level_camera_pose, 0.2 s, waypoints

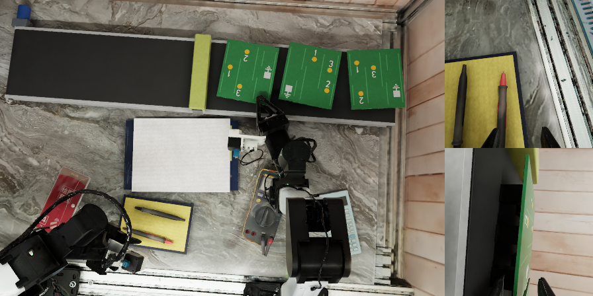R 83 908 213, -35 19 92, -5 -98 18, 29. L -214 885 -133, 60 78 -18, -28 -1 -96, 34. Camera 981, -1 99 11, 100 1 0
R521727303465519592495402518029 L447721217560578482472499404034

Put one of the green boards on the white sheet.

R521728306468520592494402519029
